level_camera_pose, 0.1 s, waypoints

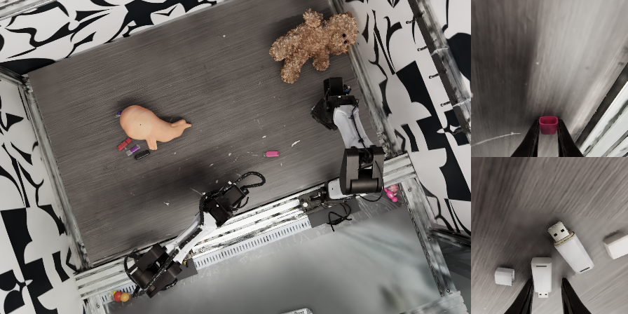R 302 1375 207, 0 100 0, 81 0 -58, 29. L -63 1376 -103, 0 100 0, 55 0 -84, 19. Camera 1389, 0 100 5, 100 0 0
R576844302500600500581500442029 L484844224500600500555500416019

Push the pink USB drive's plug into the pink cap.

R574836301500600500582500442041 L485837226500600500555500416013
